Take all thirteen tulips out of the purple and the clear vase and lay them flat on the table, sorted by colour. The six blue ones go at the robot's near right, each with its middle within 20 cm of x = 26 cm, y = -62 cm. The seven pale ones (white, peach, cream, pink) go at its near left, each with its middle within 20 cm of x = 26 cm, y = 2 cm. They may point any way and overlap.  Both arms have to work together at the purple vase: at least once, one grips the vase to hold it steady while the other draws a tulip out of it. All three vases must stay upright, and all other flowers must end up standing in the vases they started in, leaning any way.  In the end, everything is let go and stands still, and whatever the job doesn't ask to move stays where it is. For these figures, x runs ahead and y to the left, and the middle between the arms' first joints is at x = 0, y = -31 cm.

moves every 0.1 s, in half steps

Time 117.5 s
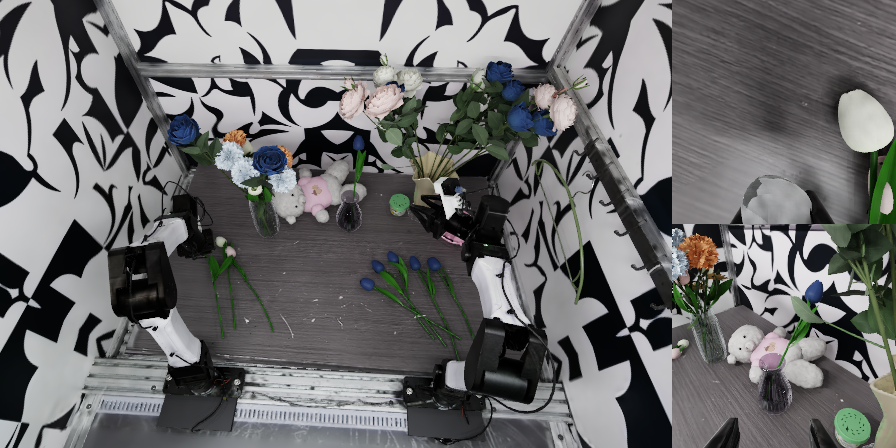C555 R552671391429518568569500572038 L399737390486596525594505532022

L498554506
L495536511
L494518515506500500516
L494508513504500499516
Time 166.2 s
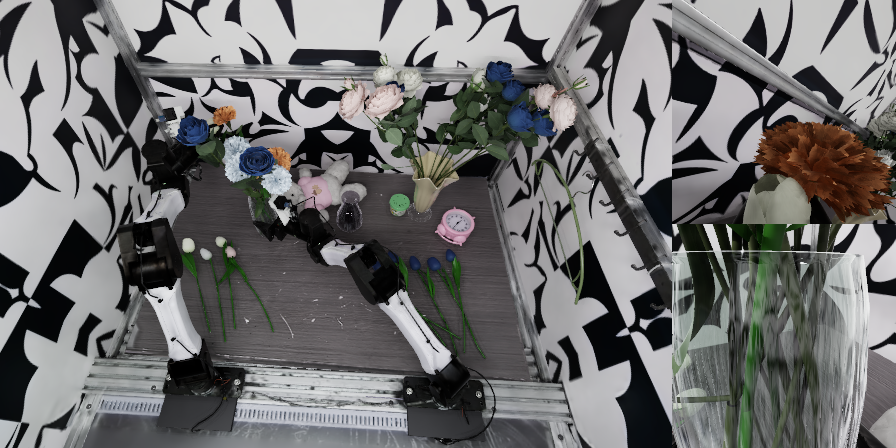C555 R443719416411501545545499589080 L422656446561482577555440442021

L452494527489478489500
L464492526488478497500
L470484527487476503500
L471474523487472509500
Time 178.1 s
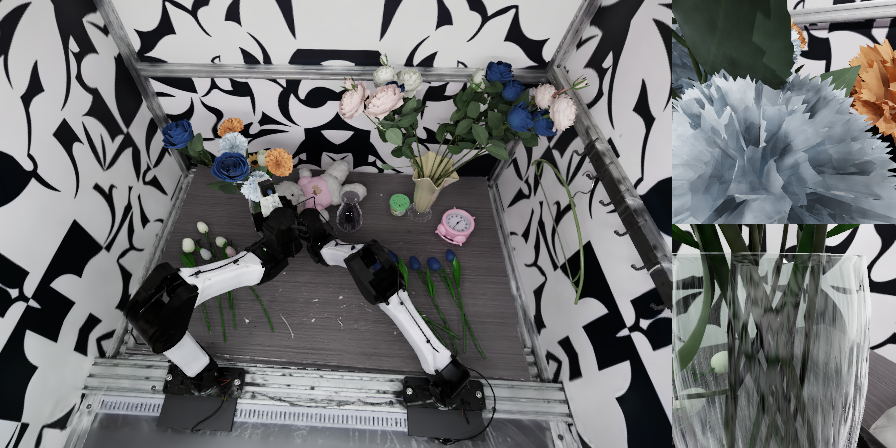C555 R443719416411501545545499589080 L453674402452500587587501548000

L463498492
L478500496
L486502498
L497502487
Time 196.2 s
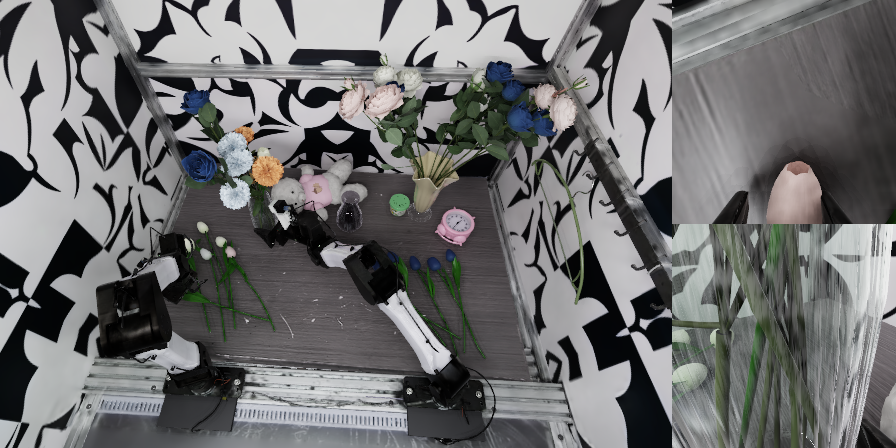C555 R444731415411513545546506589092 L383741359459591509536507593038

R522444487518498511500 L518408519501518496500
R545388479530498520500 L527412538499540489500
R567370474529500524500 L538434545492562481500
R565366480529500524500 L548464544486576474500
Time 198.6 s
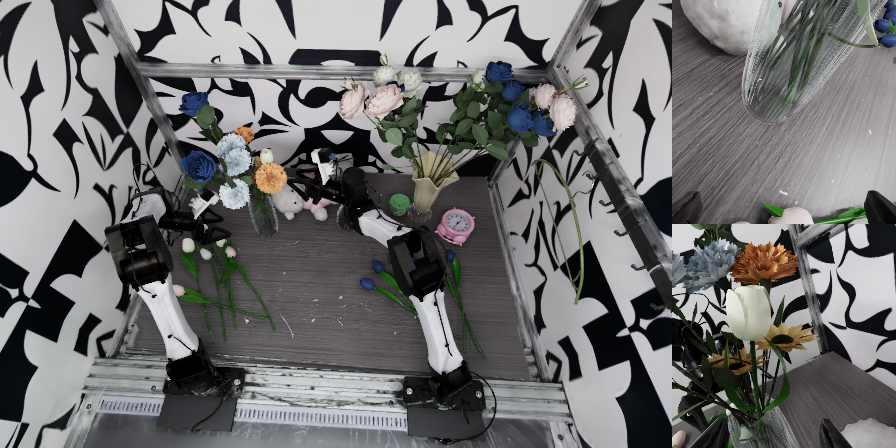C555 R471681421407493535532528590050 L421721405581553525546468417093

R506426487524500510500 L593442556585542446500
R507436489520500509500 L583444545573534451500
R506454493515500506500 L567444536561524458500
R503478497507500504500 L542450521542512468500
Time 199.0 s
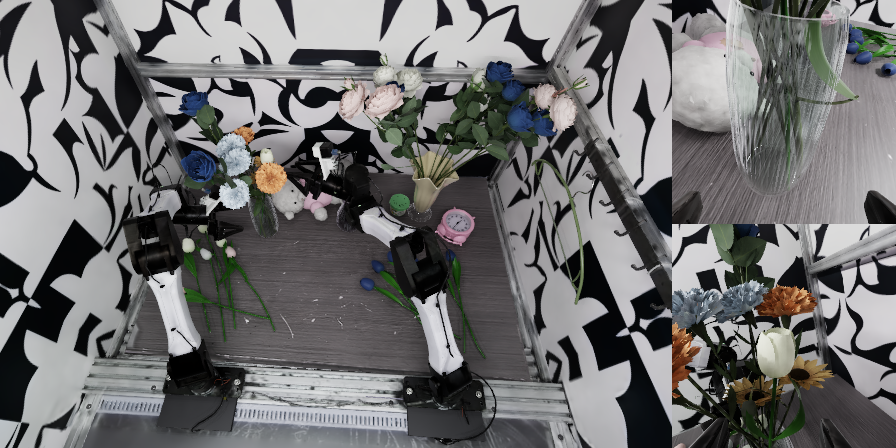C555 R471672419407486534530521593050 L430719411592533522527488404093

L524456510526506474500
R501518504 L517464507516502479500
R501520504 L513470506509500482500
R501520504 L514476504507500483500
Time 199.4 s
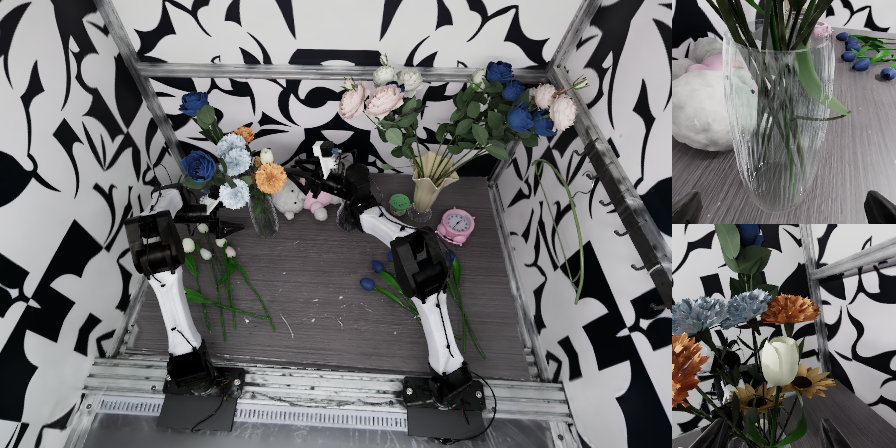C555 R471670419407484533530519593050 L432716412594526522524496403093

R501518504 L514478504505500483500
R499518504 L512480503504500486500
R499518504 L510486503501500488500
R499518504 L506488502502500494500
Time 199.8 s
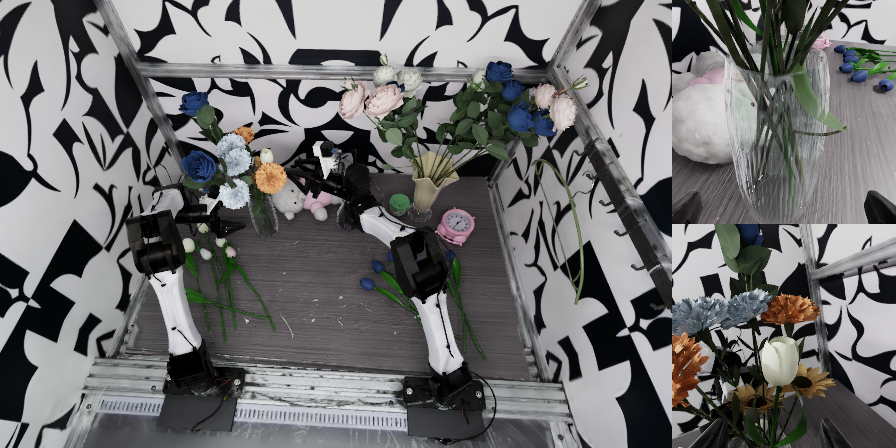C555 R471670419407484533530519593050 L433714412595521522524496403093

R499518504 L503494503
R499518504
R499516504
R499514502
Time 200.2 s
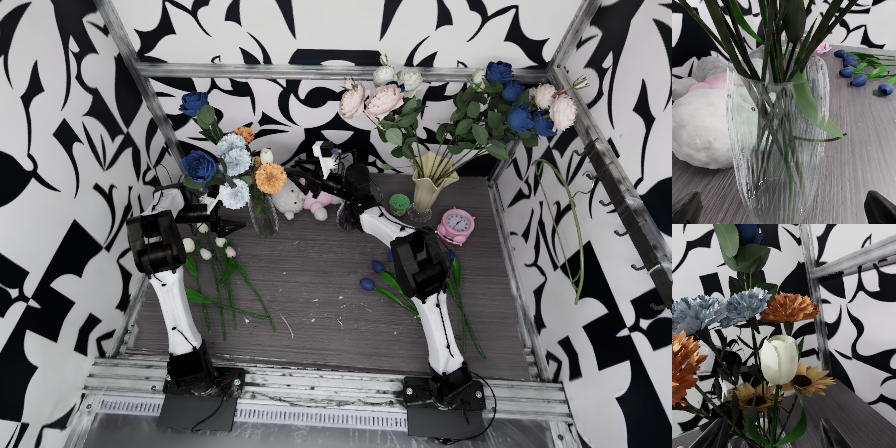C555 R471670419407485533530520593050 L434713412596519522524496403093

R499514502
R499512502
R499508502
R499506502
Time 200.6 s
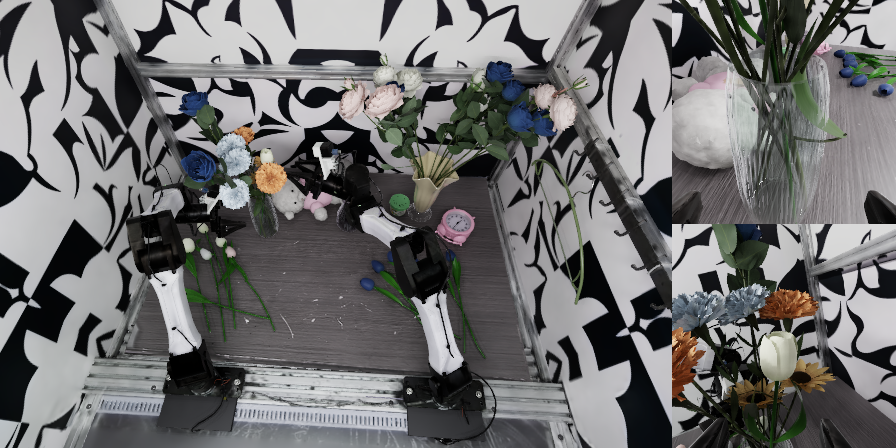C555 R471671419407485533530521593050 L434713412596519522524496403093

R499506502
R499506502
R499506502
R499506502
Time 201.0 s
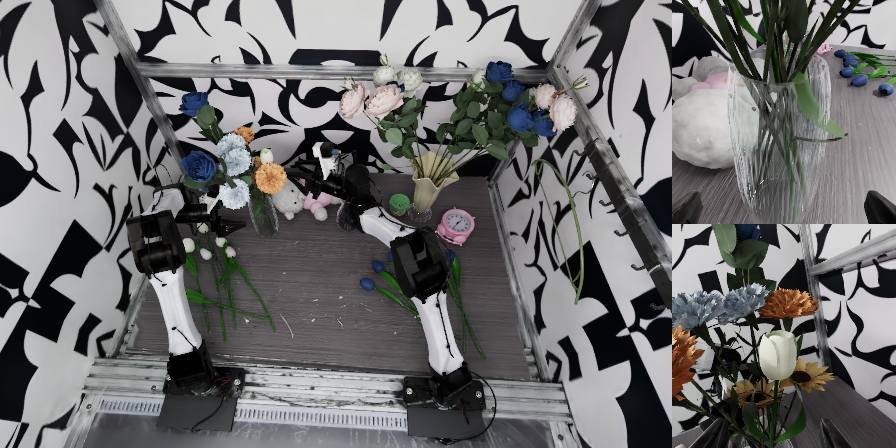C555 R471672419407486533530521593050 L434713412595519523524496403093

R499504502
hold
hold
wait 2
L507502504
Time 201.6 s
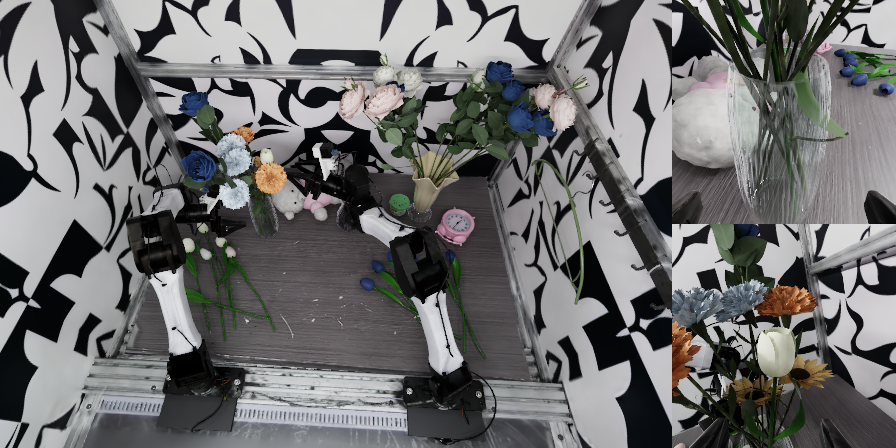C555 R471672419407486533530521593050 L434714412595520523524496403093

L516504508
L536508514
L552510516
L560504516
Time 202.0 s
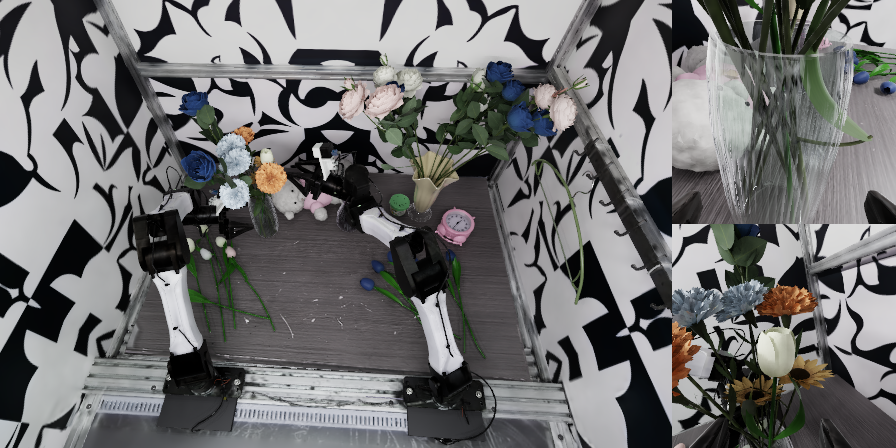C555 R471672419407486533530521593050 L440719413596521520522492403093

L558486524508498500500
L541474525513496499500
L527472524513496499500
L512474518511496499493
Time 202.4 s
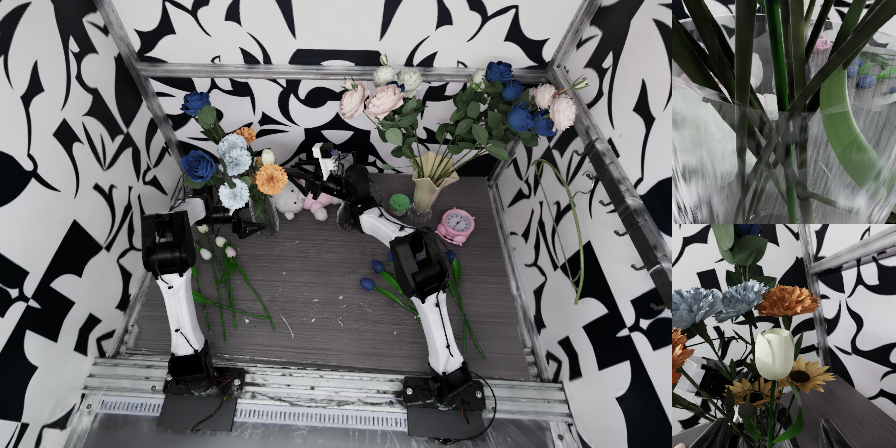C555 R471672419407486533530521593050 L448720415596521520522492403092

L501474513510496501493
L496474507508496500486
L497472503508498500486
L498472499508498500486
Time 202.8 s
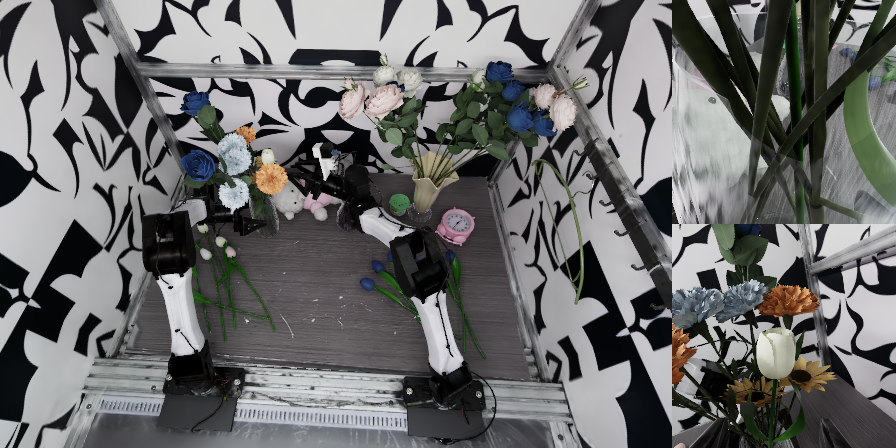C555 R471672419407486533530521593050 L448720416595520522524492403081

L498474499508500500486
L498474499508500500493
L498474499508500500493
L498476499509500498493
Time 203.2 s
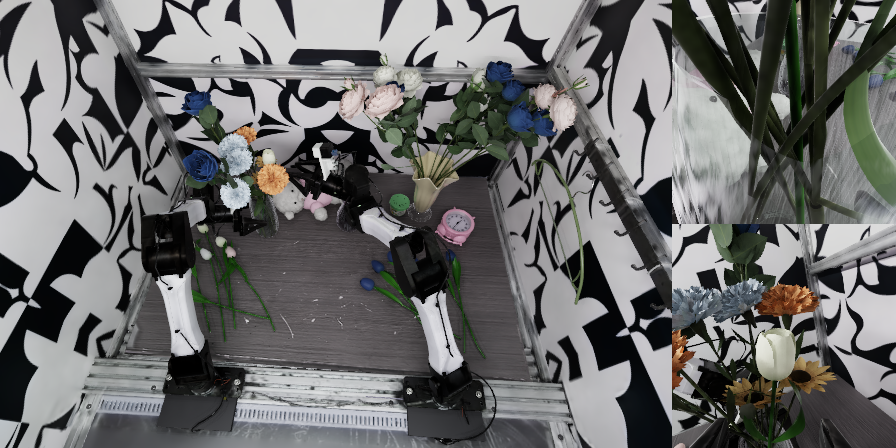C555 R471672419407486533530521593050 L448720416595522523525492403081

L500476500507502498490
L499478502507502496490
L501478502506502493490
L501478502506502493490
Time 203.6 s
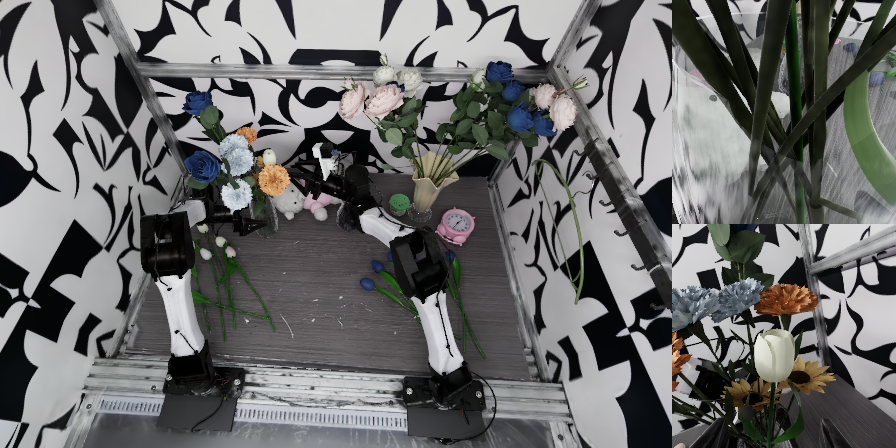C555 R471672419407486533530521593050 L448720416594523523525493404081

L501478502505502495490
L502480501505502495490
L502484499503504495490
L502488499503504495490
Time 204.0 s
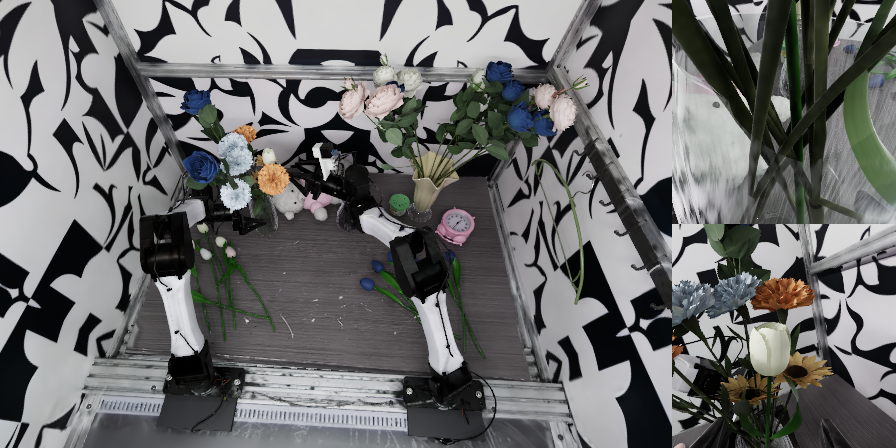C555 R471672419407486533530521593050 L448718416595522523525495403081

L502492501
hold
hold
L501506498
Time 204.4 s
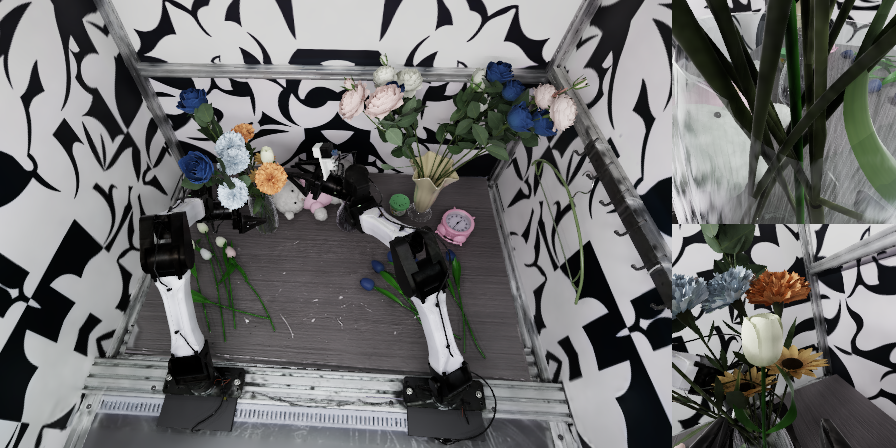C555 R471672419407486533530521593050 L448716416595520523524496403081

L501508498
L498508499
L498508499
L500508500
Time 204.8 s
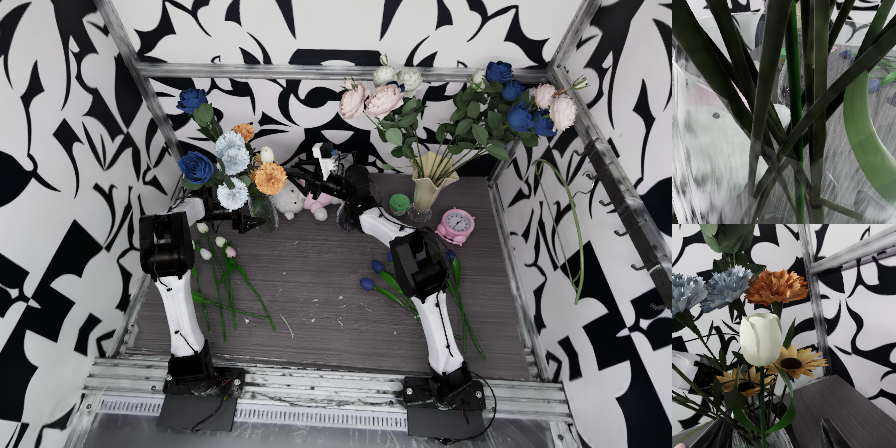C555 R471672419407486533530521593050 L448716416595520522524496403081

L500508500
L500508500
L500510500496498501490
L500514500
L500518500492498500490
L499524498490498499490
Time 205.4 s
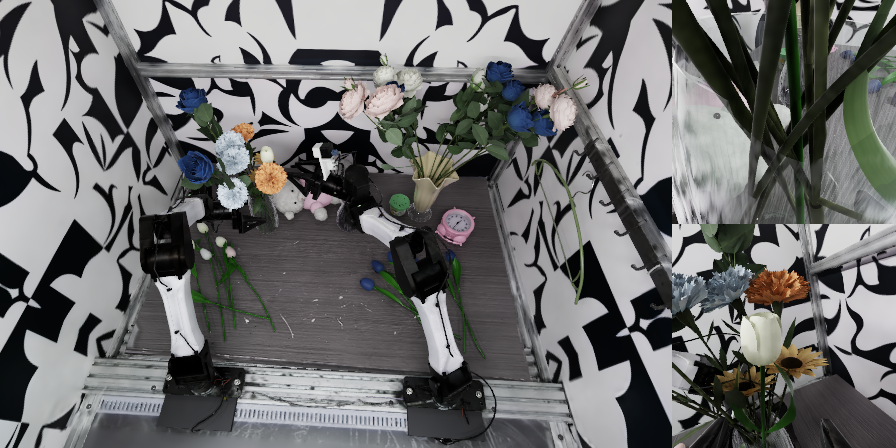C555 R471672419407486533530521593050 L448716416595520523524496403081

L499528498489500501490
L499532498489500501490
L501534498489500501490
L501534498492498500490
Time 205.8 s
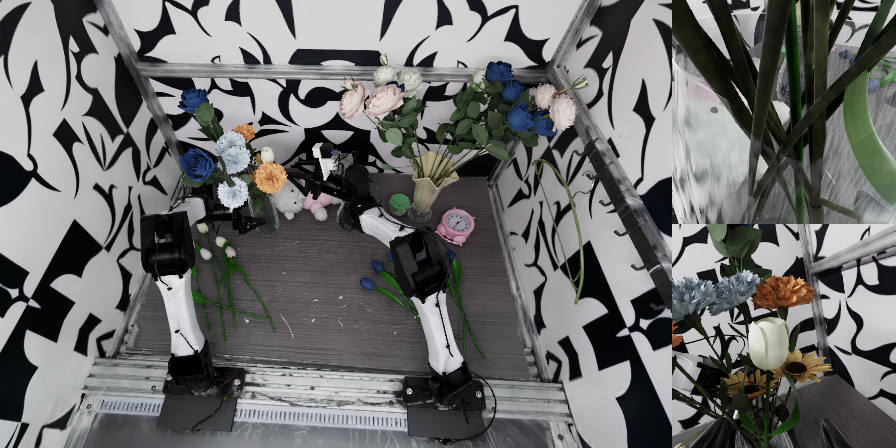C555 R471672419407486533530521593050 L448718416595520522524493403081

L501530498
L499528498
L499528496494500500490
L500526494493500502490
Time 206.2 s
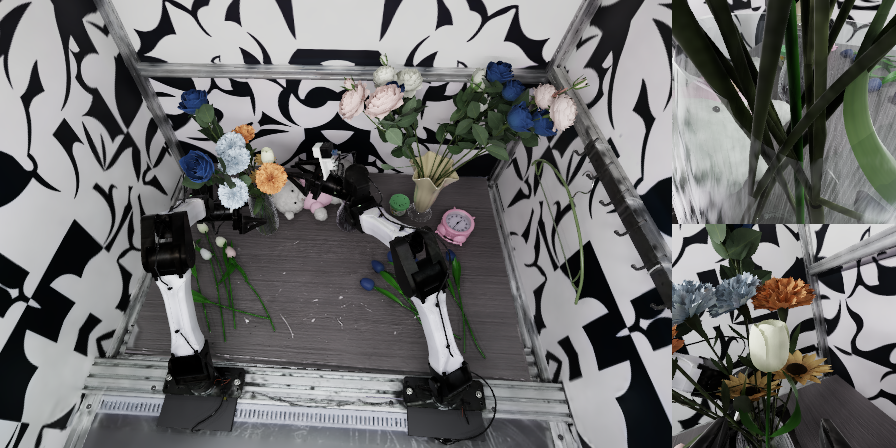C555 R471672419407486533530521593050 L448718417595520522524494403081

L502526494491500502490
L501524496494500500490
L499522498
L499516498
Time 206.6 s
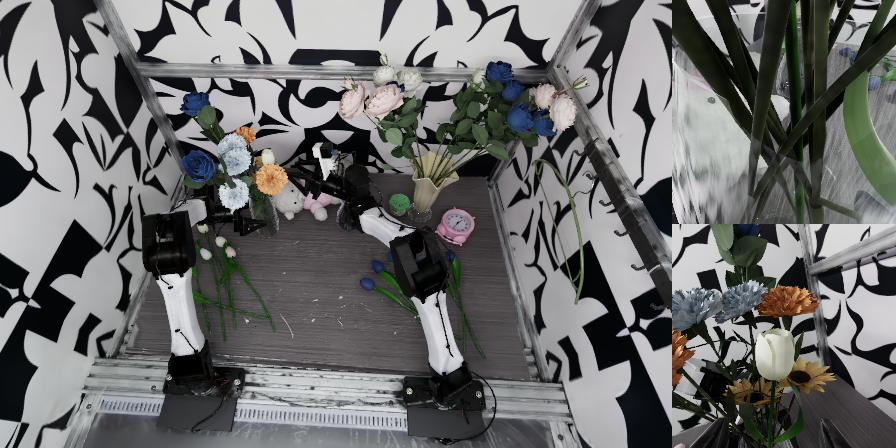C555 R471672419407486533530521593050 L448720416595520522524492403081

L501508498
L501508498
L501508498
L499508498
L501508498
L501508498
L501508498
L498506499
L498506499
L501506498
R489498503502502499500 L501506498
R476496506 L501506498
R451494514 L498506499
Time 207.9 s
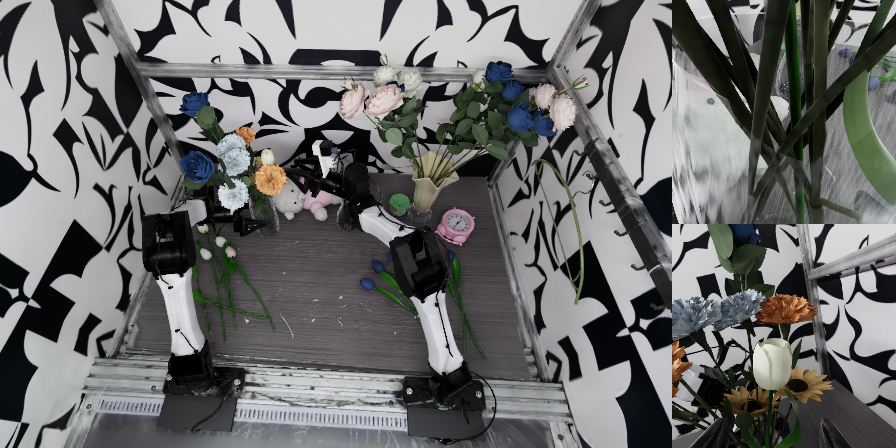C555 R470669420407484534531519593050 L448720416596520521523492403081

R429500519503500497500 L498506499
R422512521500500494500 L498506499
R428522522496502493500 L500506500
R440526525494502490500 L500506500
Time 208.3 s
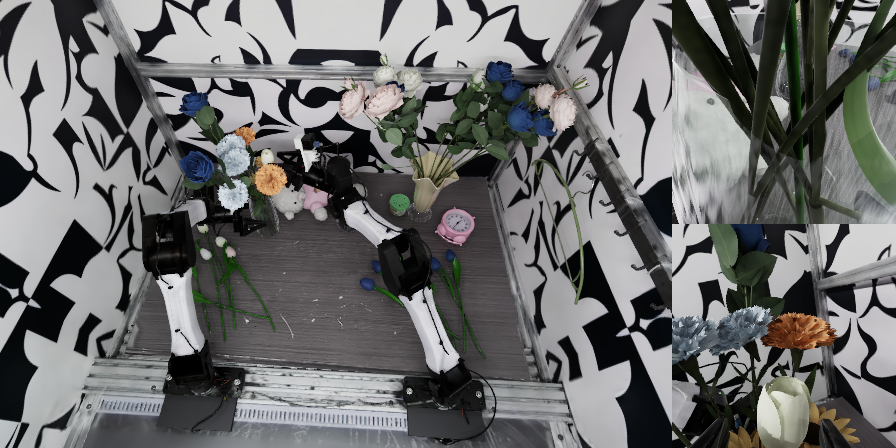C555 R458666423407481532529517594050 L448720416596520521523492403081

R445524529494504492500 L500506500
R456526526494504492500 L498506499
R464530519492502492500 L498506499
R476534512490502489495 L500506500
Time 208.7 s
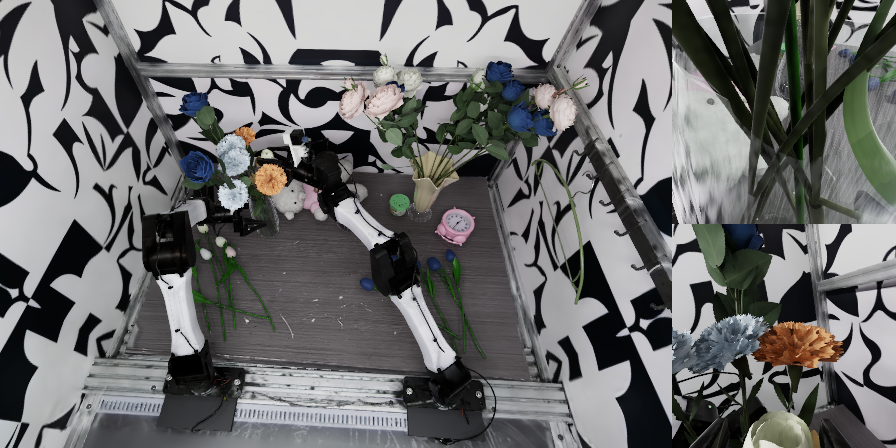C555 R452665426407481533530517594049 L448720416596520521523492403081

R485532509492502490495 L500506500
R493530504494502492494 L500506500
R495524503498500493494 L498506499
R494522500497500495494 L500506500
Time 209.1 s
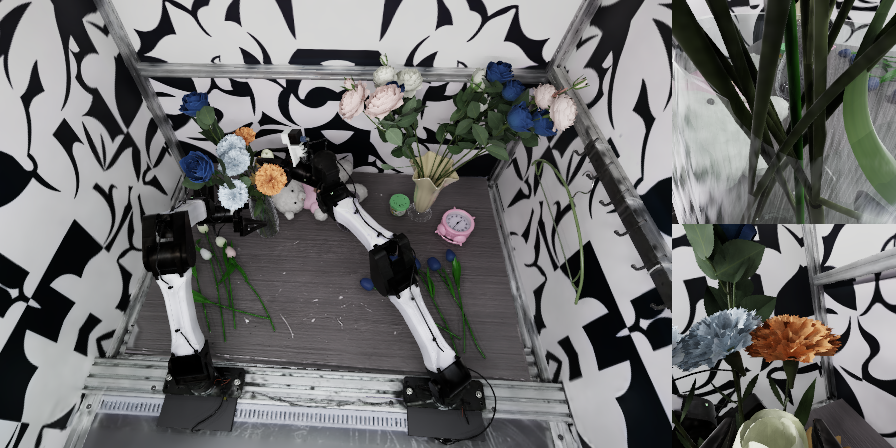C555 R451666427407484534531518593041 L448720416596520521523492403081

R494520500499500496494 L500506500
R494518500499500496494 L500506500
R496518501499500496494 L498506499
R496514501499500498494 L498506499
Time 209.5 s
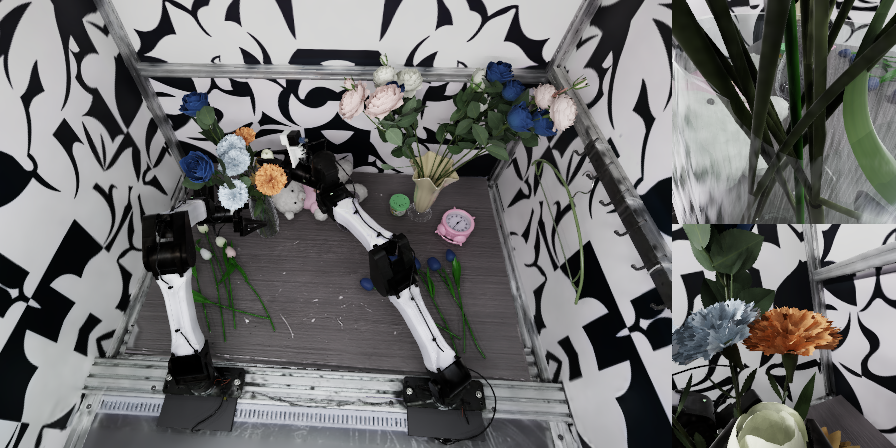C555 R451668427407485534531518593032 L448720416596520521523492403081

R498508499498500499494 L500504500
R500504500500500500494 L500504500
R500502500500500500494 L500504500
R502502501500500500494 L498504499
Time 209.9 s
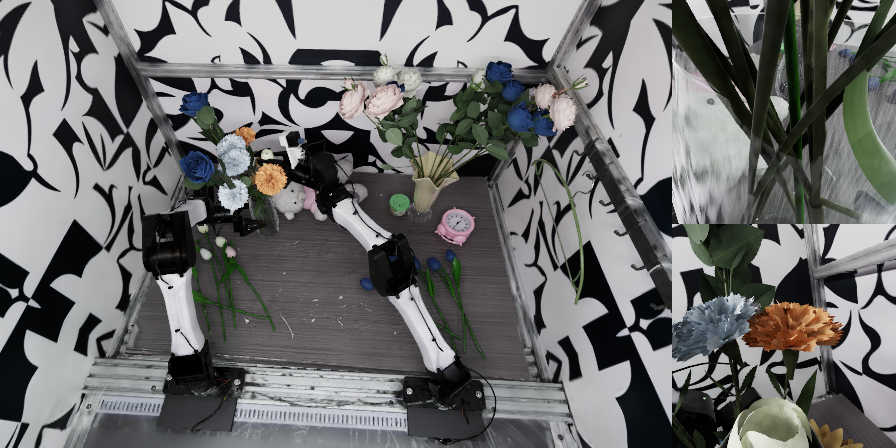C555 R450669426407486534531518593025 L448720416596520521523492403081

R502502501500500500494 L500504500
R502502501500500500495 L500504500
R502502501500500500495 L500504500
R510490501499500502507 L498504499
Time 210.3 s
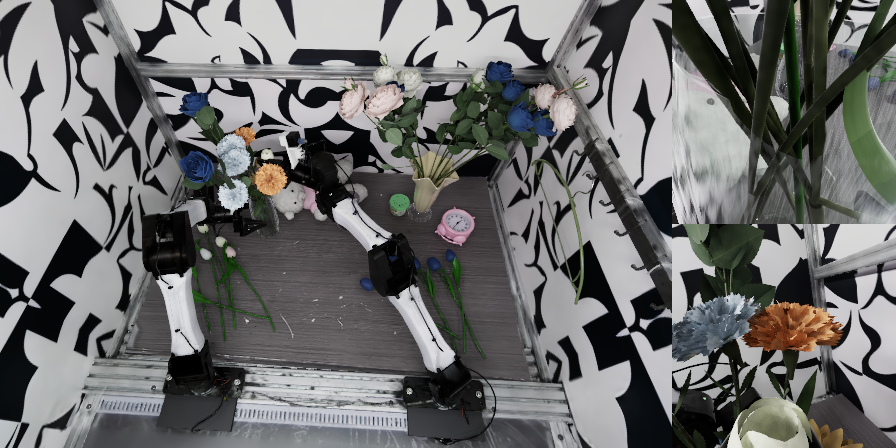C555 R450669426407485534531518593024 L448720416596520521523492403081

R519478499501502504500 L500504500
R535446495503504511500 L500504500
R549418488505506514500
R555384486505512514500 L498504501
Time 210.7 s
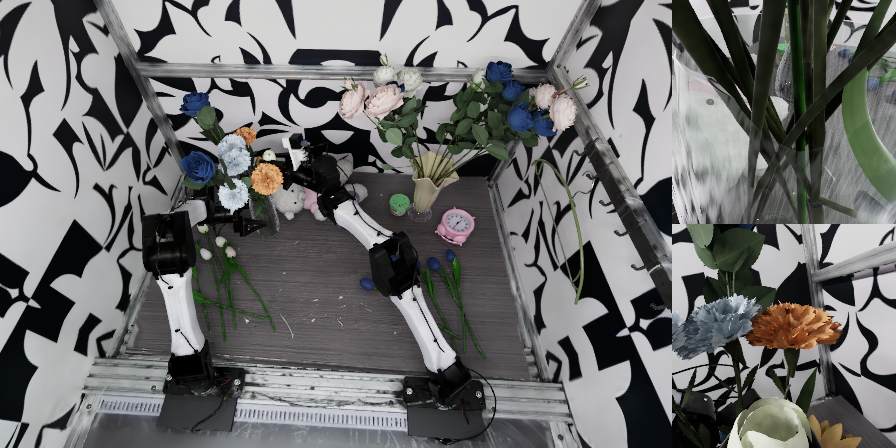C555 R452669426408483535532518593024 L448720416596519521523492403081

R557350482507518514500
R554338485510522515500
R546344483511520513500
R533384486508514510500
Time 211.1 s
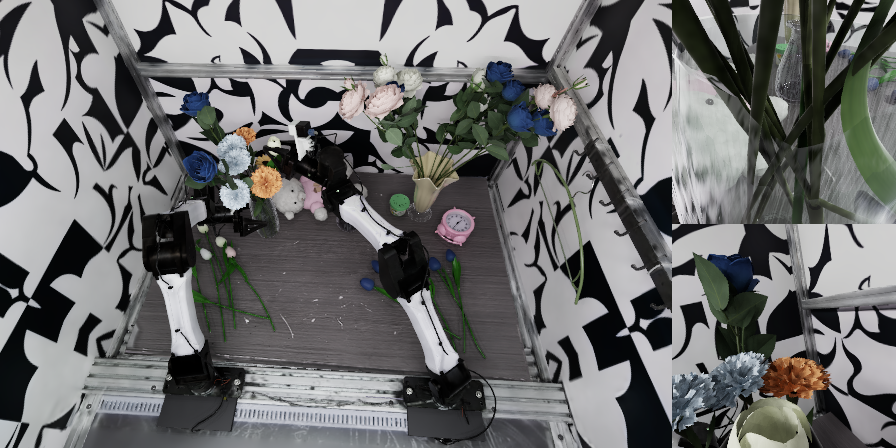C555 R458653424412479543539518590024 L448720416596519521523492403081

R521428489505508505500
R514454493
R512458493
R511454489
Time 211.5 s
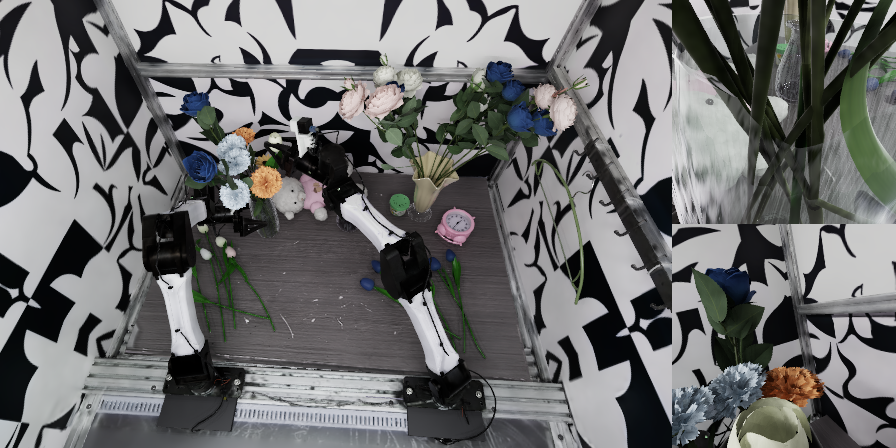C555 R458652425413479545541518589024 L448720416596519521523492403081

R511452489505502505500
R511452489505502505500
R510452486505500505500
R507460487505500503500
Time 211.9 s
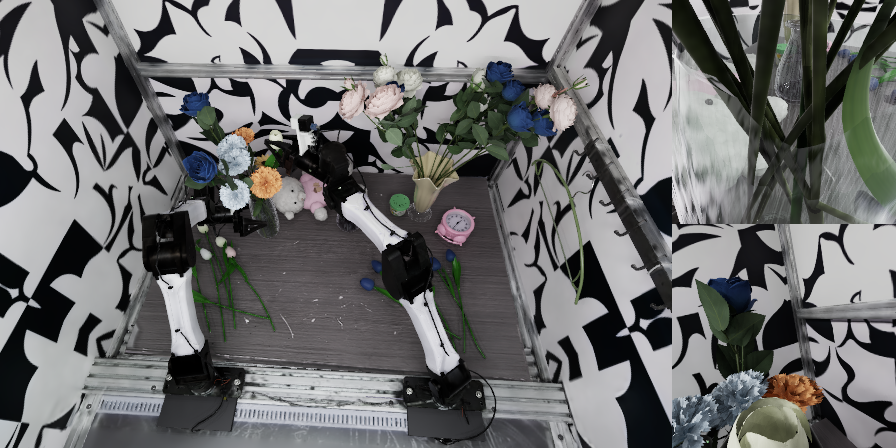C555 R459648424414478545542518589024 L448720416596519521523492403081

R504474493
R501492498
R499504502
R499506502
R499506504
R499506502
R499504502
R499506502
R498504501
R498504501
R498504501
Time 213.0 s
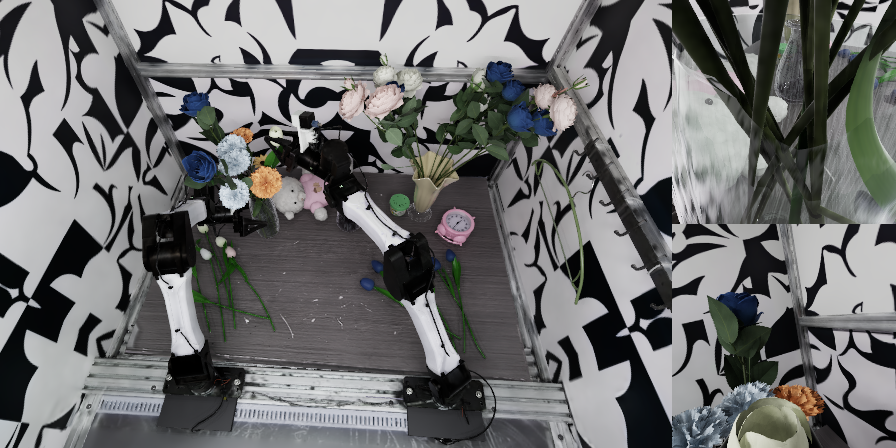C555 R460645423414476545542517589024 L448720416596519521523492403081

R499506502
R499506504
R498506501
R503492497500506500500
R508482494500512500500
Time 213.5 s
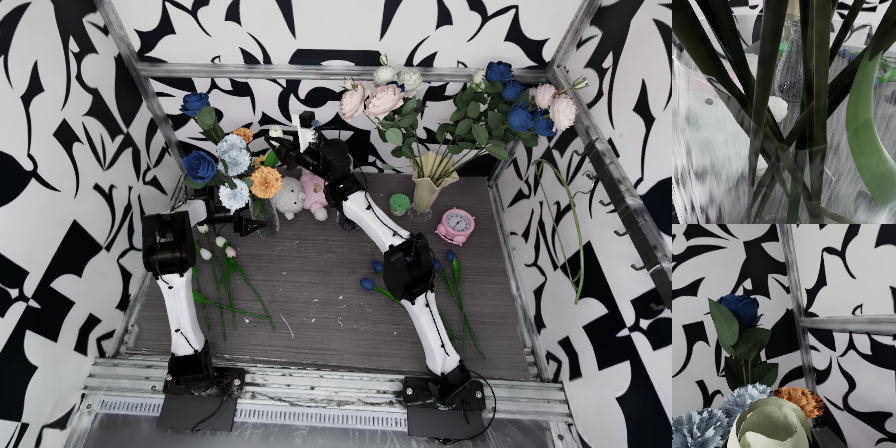C555 R460645423414476546543517589024 L448720416596519521523492403080

R517452482501524502500
R529422470505536503500
R533388453513536507500
R536368443518532509500
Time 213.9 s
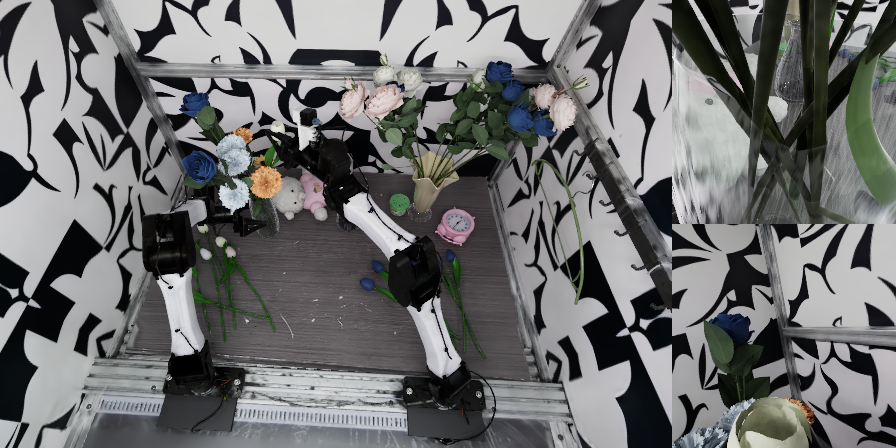C555 R463635420422474556554516583024 L448720416596519521523492403080

R548384444520526509500
R554412450517522507500
R567442451514516504500
R575452450514512504500
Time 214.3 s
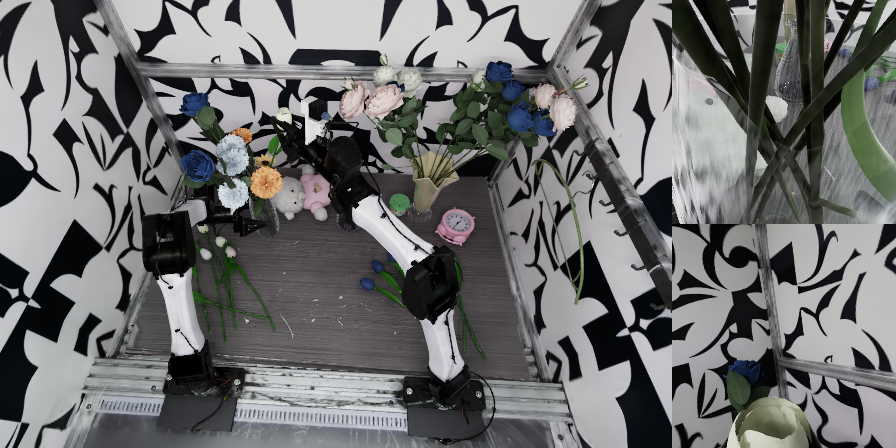C555 R470621411428467560560512579024 L448720416596519521523492403080

R580460447510508503500
R587456446510508503500
R573502466493508494500
R555552481475506483500
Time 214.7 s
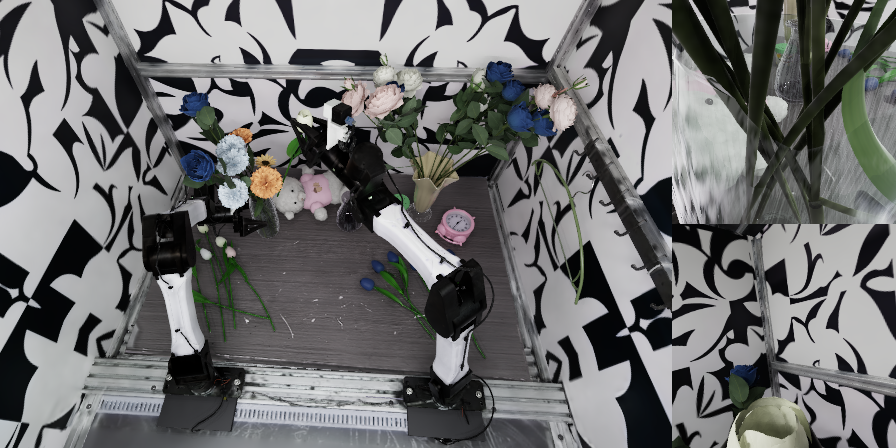C555 R482617404430467563564512576024 L448720416596519521523492403080

R525612500449502480500
R504658518428500481500
R487682519416502488500
R481688518412504495500
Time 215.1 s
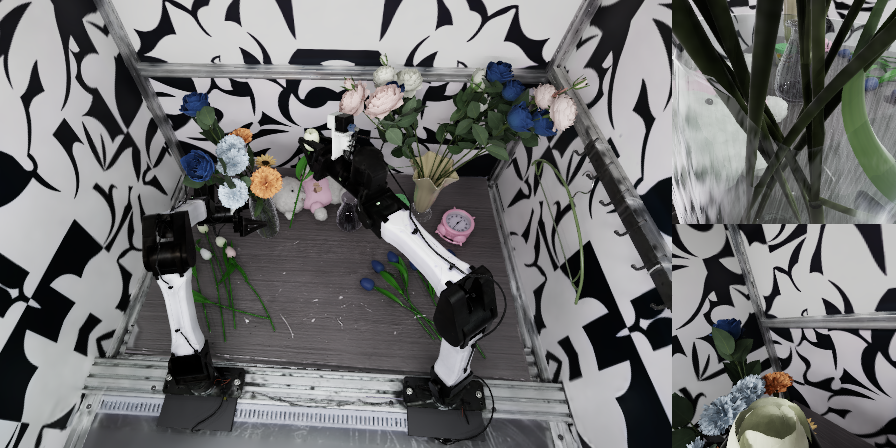C555 R484634406429492570566528570024 L448720416596519521523492403080

R475690510411510501500
R464694503408512505500
R453710496406514504500
R451724491404518502500
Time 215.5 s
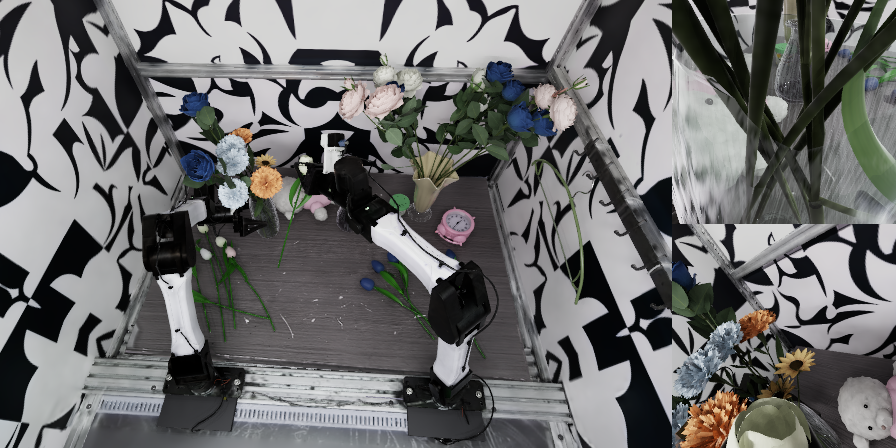C555 R480653407432515571567552553024 L448720416596519521523492403080

R449718482409520499500
R447704474416522498500
R439688463422522498500
R435672458428524498500
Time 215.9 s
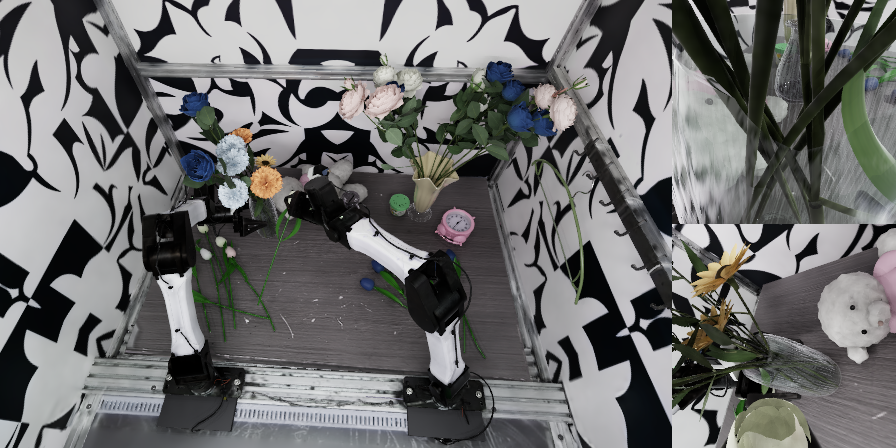C555 R470685404438546563571567521024 L448720416596519521523492403080

R428662452435522497500
R427662448437522496500
R427658446440518492500
R429654446442516491500
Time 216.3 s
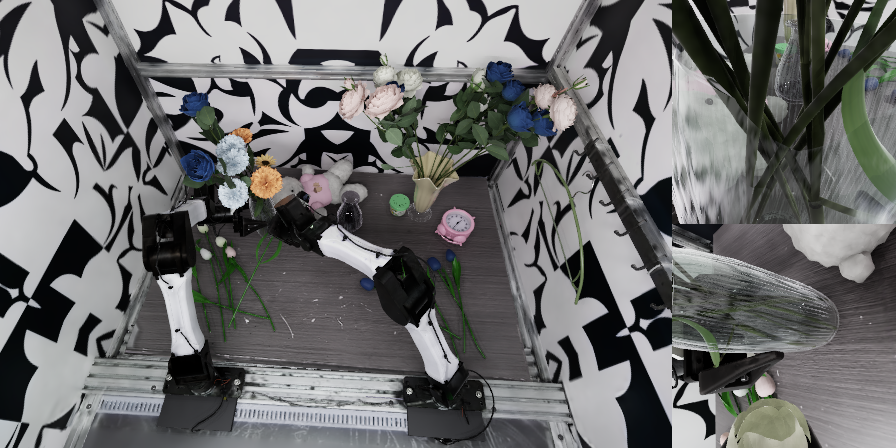C555 R455711397444567549573568492024 L448720416596519521523492403080

R452646456454512492500
R472642464467510493500
R493624473477506494500
R498608483486504496500
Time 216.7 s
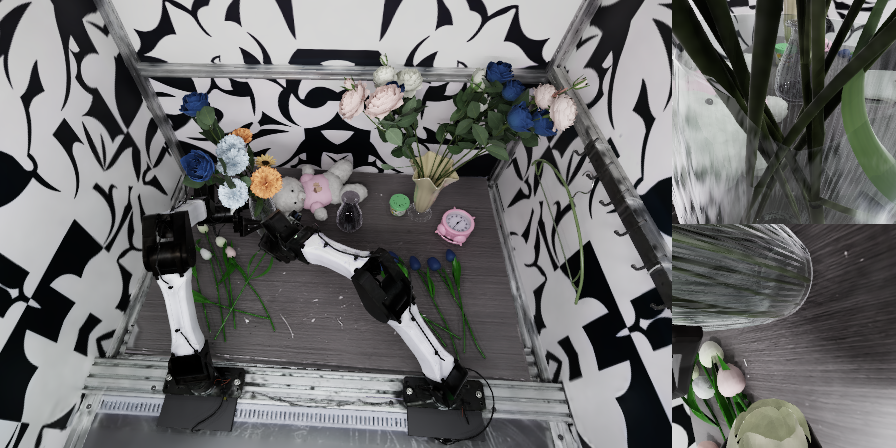C555 R449729392448575541574563479024 L448720416596519521523492403080

R503586488492502498500
R503570490
R500552492496500499514
R500540494496500499514
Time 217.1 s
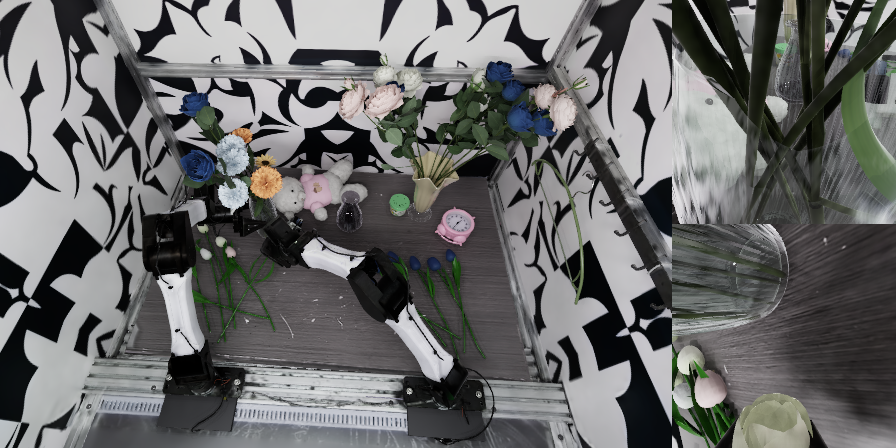C555 R449734393448575541574564477032 L448720416596519521523492403080

R503538490497498497509
R505540489495498497500
R506542487495498497500
R507544487493498494500
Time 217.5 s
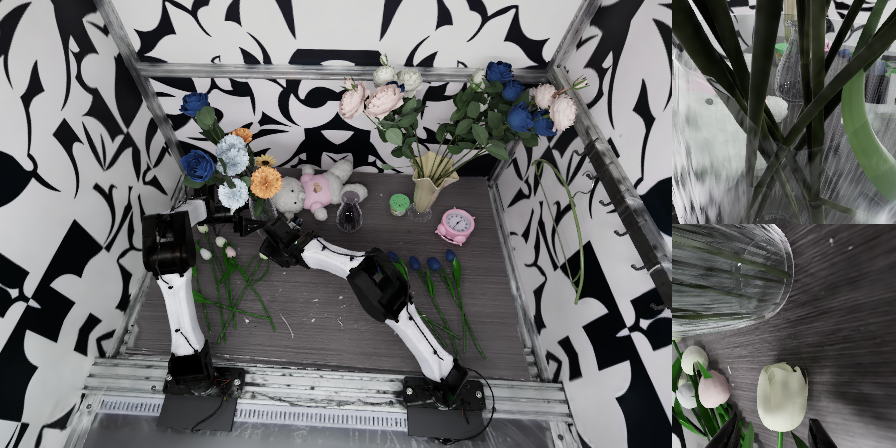C555 R449735393447574541573564478037 L448720416596519521523492403080

R507540487493500494500
R504528491495500497500
R503512495
hold
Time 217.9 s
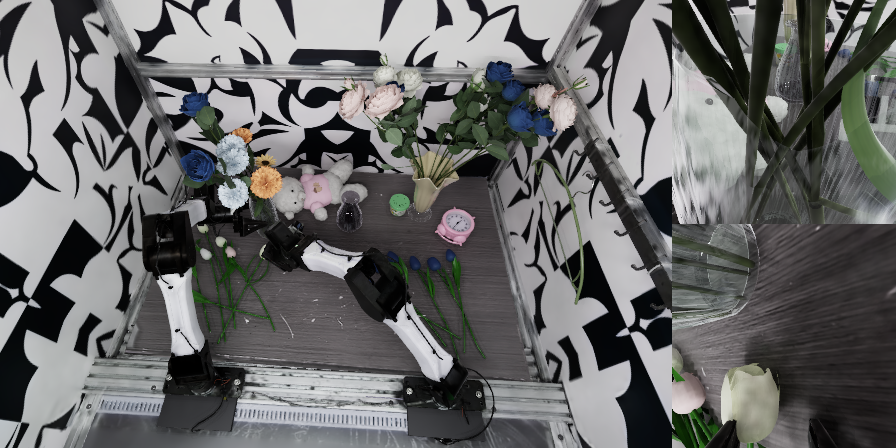C555 R450739391449577539575562476037 L448720416596519521523492403080

R498496499
R498496499
R498496501
R498496499
R498496499
R498496501
R498496499
R498496501
R498496499
R502480499
R508466494
R526436486507494496500
R543404476514488493500
R566380470529472485500
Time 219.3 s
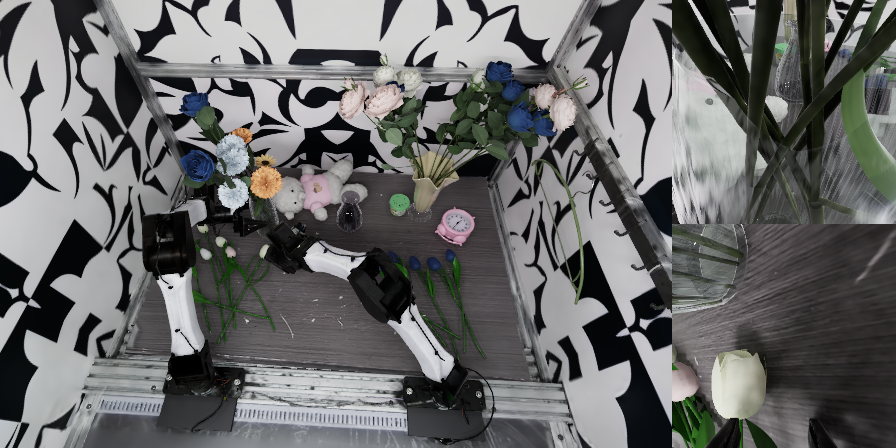C555 R454736388450578537577560478037 L448720416596519521523492403080

R577364473544460481500
R589372476556452475500
R597390476563450471500
R600400481568452468500 L500502500
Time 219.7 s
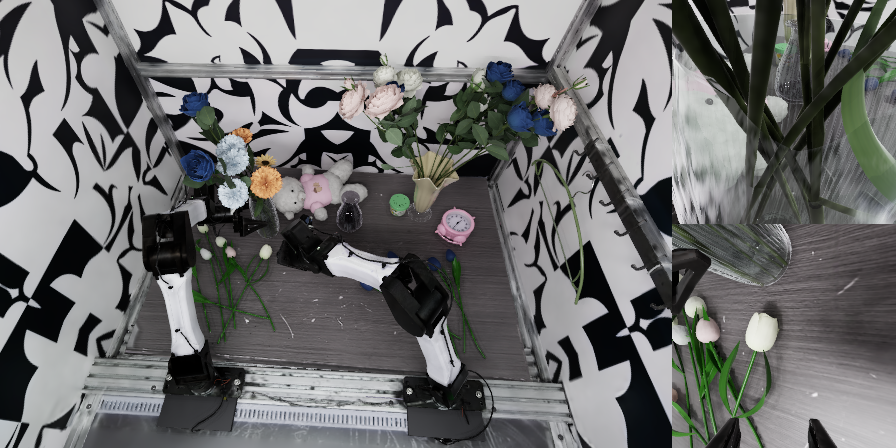C555 R464721380448575541584555506037 L448720416596519521523492403080

R600400483570452469500 L500504500
R595392484574454470500 L500504500
R594388481577454473500 L500506500
R596388480580458471500 L500506500500500500514
